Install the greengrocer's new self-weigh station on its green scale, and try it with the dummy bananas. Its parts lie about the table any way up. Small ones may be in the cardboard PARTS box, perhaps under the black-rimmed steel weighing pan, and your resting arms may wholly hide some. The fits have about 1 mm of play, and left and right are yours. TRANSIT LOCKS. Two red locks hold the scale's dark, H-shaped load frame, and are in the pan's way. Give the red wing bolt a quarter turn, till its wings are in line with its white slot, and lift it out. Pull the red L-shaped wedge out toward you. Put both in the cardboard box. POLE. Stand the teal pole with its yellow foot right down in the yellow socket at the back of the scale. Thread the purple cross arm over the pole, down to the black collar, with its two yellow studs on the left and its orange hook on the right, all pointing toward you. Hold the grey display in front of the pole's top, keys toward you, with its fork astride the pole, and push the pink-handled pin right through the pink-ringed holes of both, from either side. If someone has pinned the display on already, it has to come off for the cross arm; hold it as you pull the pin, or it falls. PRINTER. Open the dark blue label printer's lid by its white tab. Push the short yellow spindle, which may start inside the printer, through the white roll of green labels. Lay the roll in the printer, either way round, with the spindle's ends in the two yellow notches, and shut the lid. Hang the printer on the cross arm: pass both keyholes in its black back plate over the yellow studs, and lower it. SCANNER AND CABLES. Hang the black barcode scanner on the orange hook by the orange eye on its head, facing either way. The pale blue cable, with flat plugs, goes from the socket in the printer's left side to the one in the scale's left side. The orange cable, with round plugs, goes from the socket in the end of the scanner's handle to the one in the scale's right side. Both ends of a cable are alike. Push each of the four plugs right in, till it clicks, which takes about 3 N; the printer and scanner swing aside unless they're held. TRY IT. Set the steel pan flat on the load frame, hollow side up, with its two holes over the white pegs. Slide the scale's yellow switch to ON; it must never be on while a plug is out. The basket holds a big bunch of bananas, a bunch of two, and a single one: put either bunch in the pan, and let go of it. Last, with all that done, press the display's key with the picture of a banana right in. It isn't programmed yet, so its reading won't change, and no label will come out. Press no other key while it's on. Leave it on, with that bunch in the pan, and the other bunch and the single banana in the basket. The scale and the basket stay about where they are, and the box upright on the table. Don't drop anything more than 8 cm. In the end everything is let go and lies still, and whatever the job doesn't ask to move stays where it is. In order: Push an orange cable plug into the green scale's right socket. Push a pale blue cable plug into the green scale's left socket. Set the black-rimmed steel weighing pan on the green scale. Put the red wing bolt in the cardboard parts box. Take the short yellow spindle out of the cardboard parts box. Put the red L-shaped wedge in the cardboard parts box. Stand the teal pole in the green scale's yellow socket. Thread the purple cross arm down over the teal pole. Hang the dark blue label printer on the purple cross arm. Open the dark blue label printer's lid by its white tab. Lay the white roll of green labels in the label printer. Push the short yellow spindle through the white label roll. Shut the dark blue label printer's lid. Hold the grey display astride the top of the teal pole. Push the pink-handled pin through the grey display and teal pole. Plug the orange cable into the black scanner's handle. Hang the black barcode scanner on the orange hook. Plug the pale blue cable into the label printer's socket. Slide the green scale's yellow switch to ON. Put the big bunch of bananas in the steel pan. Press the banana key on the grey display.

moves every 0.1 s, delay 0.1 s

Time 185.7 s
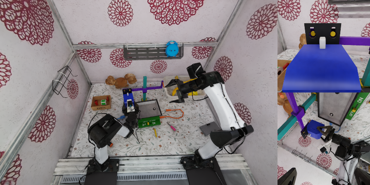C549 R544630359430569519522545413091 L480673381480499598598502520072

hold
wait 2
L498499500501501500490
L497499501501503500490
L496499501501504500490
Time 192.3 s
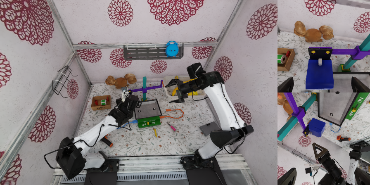C549 R544630359430569519522545413091 L479650377491545589599493513091

L493532530453506502500
L494531509463506502500
L493531488473506503500
L493530473480505504500
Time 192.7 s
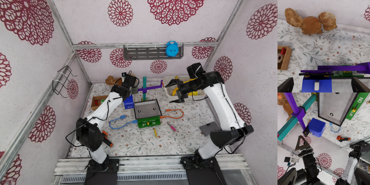C549 R544630359430569519522545413091 L478653393494571570599494514091

L494521477486504504500
L495515482490503504500
L495512485492502504500
L495510488494501503500
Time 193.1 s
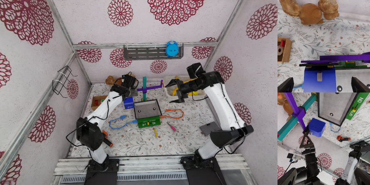C549 R544630359430569519522545413091 L478657389495577564599497512091

L495507492495501502500
L496505495497500502500
L498503497
L499501499
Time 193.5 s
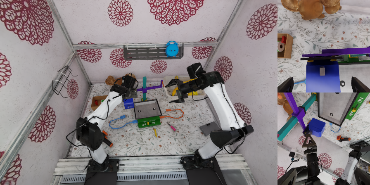C549 R544630359430569519522545413091 L477659387495579560599499511091

hold
hold
hold
L499499501501500500460
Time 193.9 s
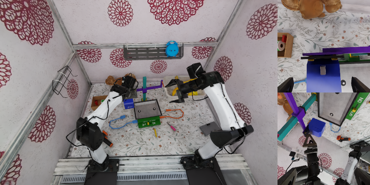C549 R544630359430569519522545413091 L477659386494580560599499511091

L499499501501500500460
L499498501501500500460
L500496501502500499469
L500496501502500499478
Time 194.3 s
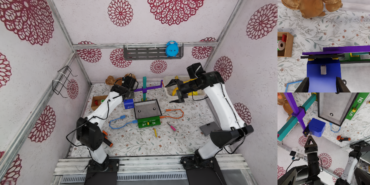C549 R544630359430569519522545413091 L477660386494580559599500511035

L501496501502500499493
L501497502
L501498502
hold
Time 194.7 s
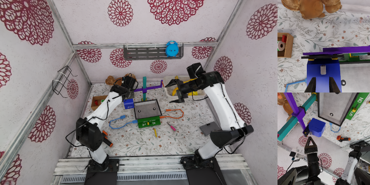C549 R544630359430569519522545413091 L477659386495579561599499510021

L500506504500499500500
L500511507
L499515508499498500500
L499513507
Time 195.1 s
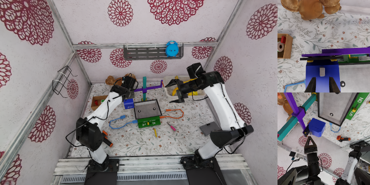C549 R544630359430569519522545413091 L478660387495579561599498510021

L498514508
L498517509498497500500
L497520510498497500500
L497522510497497500500
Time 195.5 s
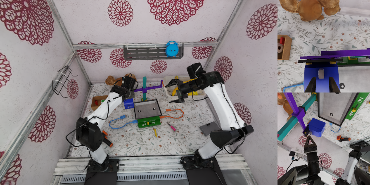C549 R544630359430569519522545413091 L478660388495578563599497511021

L497523510497497500500
L498522510497497500500
L498519507497497500500
L499516506497497500500
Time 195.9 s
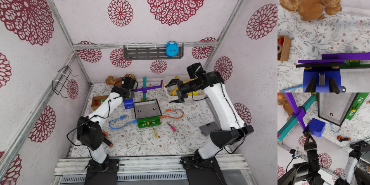C549 R544630359430569519522545413091 L477662390495578563599497512021

L498515505497497500500
L498515504496498500500
L498515504496498500500
L498515504496498500500
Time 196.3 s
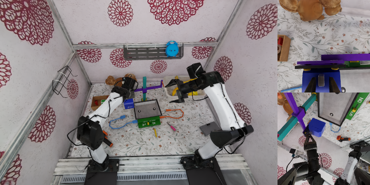C549 R544630359430569519522545413091 L477663390495578563599497512021

L499512503497498500500
L500506502
hold
hold
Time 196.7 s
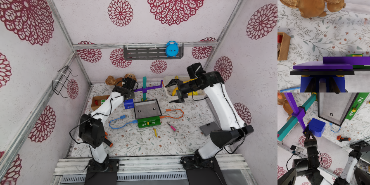C549 R544630359430569519522545413091 L477666391493580560599498514021

hold
L500499500500500500495
L500499500500500500495
L500499500500500500495
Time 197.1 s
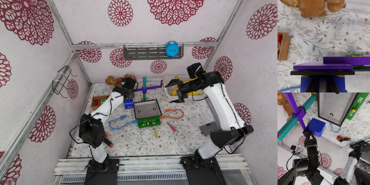C549 R544630359430569519522545413091 L477666391493580560599498514017

L500499500500500500495
L500499500500500500495
L501499500500500500495
L500499500500500500495
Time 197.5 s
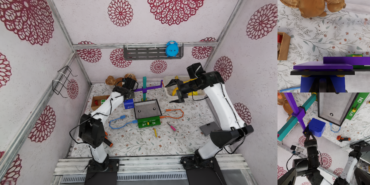C549 R544630359430569519522545413091 L477666391493580560599497514010

L500499500500500500495
L500499500500500500495
L500499500500500500495
L501493496510500502509
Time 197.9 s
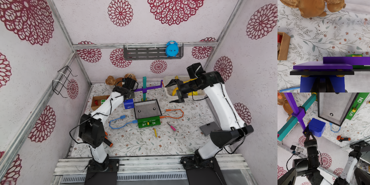C549 R544630359430569519522545413091 L477666391493580560599497514010

L502488492521500503500
L501483489530499505500
L500479487533498506500
L500481487532498506500
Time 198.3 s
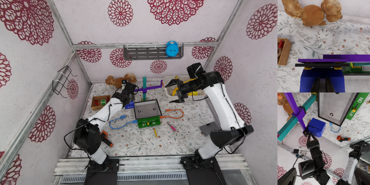C549 R544630359430569519522545413091 L477663389491563577599496515010

L500484486530498506500
L500486486529498506500
L500487486527498506500
L500489486525498505500
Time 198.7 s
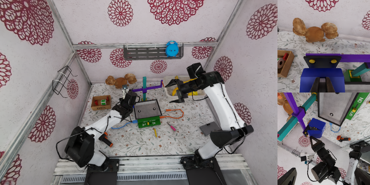C549 R544630359430569519522545413091 L477658385487538592599497515010

L500490486524498505500
L501491483521499504500
L501492479520499504500
L502493473515499503500
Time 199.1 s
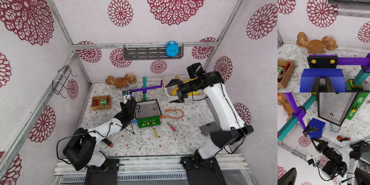C549 R544630359430569519522545413091 L478656382485516598599497516010

L503495468512499502500
L504500464508500502500
L504504462505500502500
L503510463504500502500
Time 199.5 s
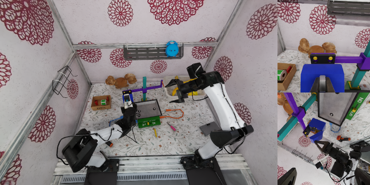C549 R544630359430569519522545413091 L480655373484506598599497516010

L503515465503500501500
L502520468503500501500
L502524471
L500519480
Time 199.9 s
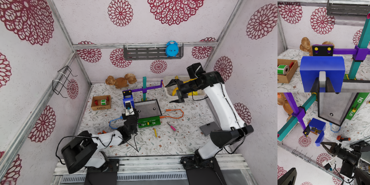C549 R544630359430569519522545413091 L481659364484502599599497516010

L499513487
L497509492
L498508493
L498508493
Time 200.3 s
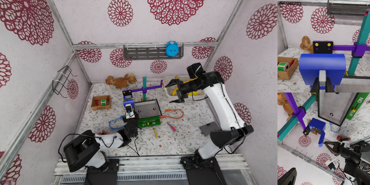C549 R544630359430569519522545413091 L482660363483501599599497517010

L498508493
L498507494
L498505497
L498502499
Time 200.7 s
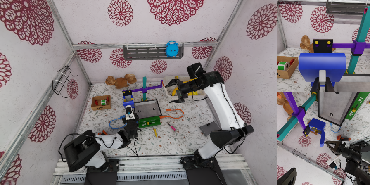C549 R544630359430569519522545413091 L482662361484501599599497516010

L499502499
L499502499
L499502500
L499501500
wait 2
L499501500500500501540
L499500500500500501540
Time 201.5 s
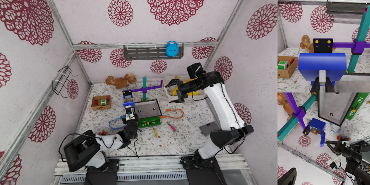C549 R544630359430569519522545413091 L481663361484502599599499516028

L501498501501500500538
L503495502502501499518
L503495502502501498509
L503495502
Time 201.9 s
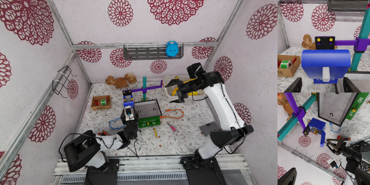C549 R544630359430569519522545413091 L481663360483502599599500517066

L503495502
L503496501
L504497488
L505498474499501499500
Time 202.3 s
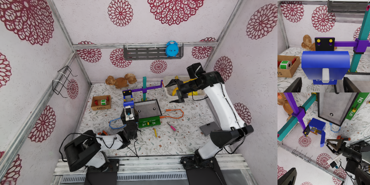C549 R544630359430569519522545413091 L481663360484501599599499516066

L501500469497501499500
L489503471495499499500
L478511481492497500500
L474519488489496502500
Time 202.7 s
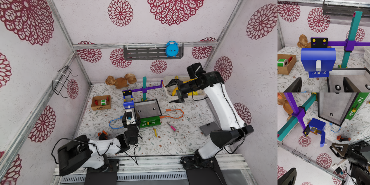C549 R544630359430569519522545413091 L484659352489502599599494512066

L471525491487497504500
L470527492485499505500
L466527494483500504500
L464528496481501503500
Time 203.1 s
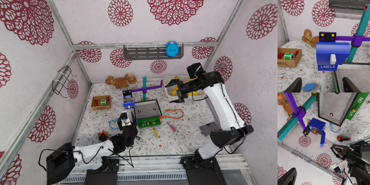C549 R544630359430569519522545413091 L475663349487513598599495514066

L461530502479502503500
L461532507477503502500
L463531513477504502500
L469530516477506501500
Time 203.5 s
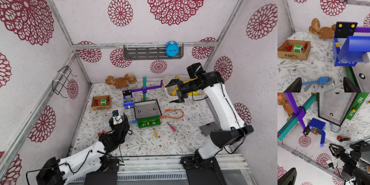C549 R544630359430569519522545413091 L460669353483530594598497519066

L482523513480508501500
L485518515482509499500
L484515518483510498500
L480514519484508498500
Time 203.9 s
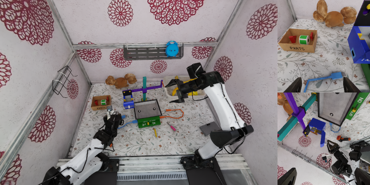C549 R544630359430569519522545413091 L451676358484546587598500518066

L480514520483509498500
L483512521484510497500
L479512524484508497500
L489507515489508498500
